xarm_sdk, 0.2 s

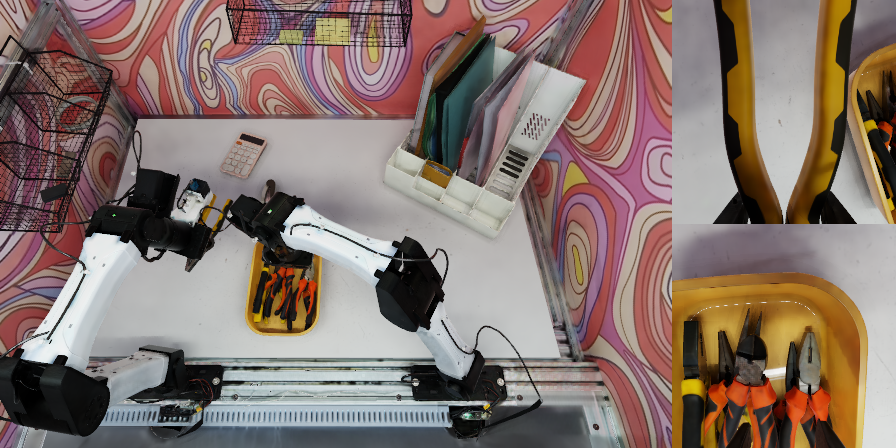R 244 50 104, 15 -5 -99, -12 -99 4, 36. L 261 243 166, 34 -17 -92, -35 -93 4, 40. Camera -110 -45 933, 47 0 -88, 0 -100 0
right.set_servo_cartesian([243.9, 50.0, 103.6, 177.9, -8.9, -6.6])
right.set_gripper_position(338)
left.set_servo_cartesian([260.8, 242.9, 166.4, 177.2, -22.6, -19.7])
left.set_gripper_position(373)

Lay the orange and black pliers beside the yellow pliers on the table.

right.set_servo_cartesian([245.3, 34.2, 96.8, 172.3, -9.7, -6.6])
right.set_gripper_position(339)
left.set_servo_cartesian([253.5, 262.5, 174.5, 179.5, -20.6, -12.3])
left.set_gripper_position(0)
